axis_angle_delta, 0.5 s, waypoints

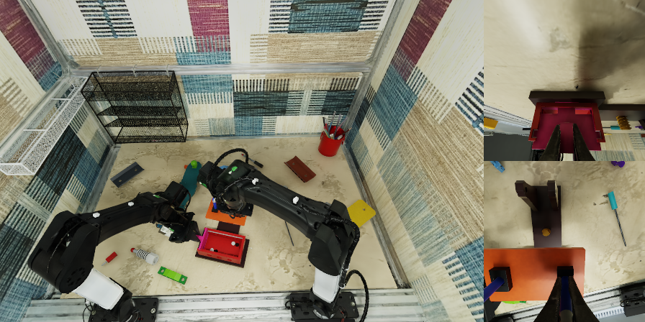R 247 -55 187, 24 -7 -97, -25 -97 1, 10. L 211 95 56, -13 -49 -86, 97 -25 0, 12. Camera -122 -65 881, 63 0 -77, -3 -100 -2

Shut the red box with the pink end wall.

right position: 0.0 -0.1 -0.1; rotation: -0.85 -0.03 0.52 0.4; gripper: 0.0
left position: 0.0 -0.3 0.5; rotation: -0.97 -0.09 0.21 0.4; gripper: 0.9
